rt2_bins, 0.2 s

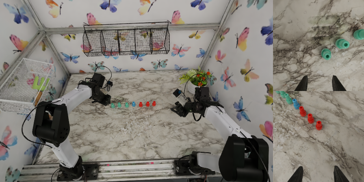R 301 -244 132, 48 51 -71, 71 -70 -2, 48. L 383 182 96, 29 -16 -94, -49 -87 0, 41. Camera -101 -6 808, 62 -1 -78, -4 -100 -1

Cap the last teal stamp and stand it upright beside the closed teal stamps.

0 128 128 128 128 128 128 124 123 134 131 128 128 128 141
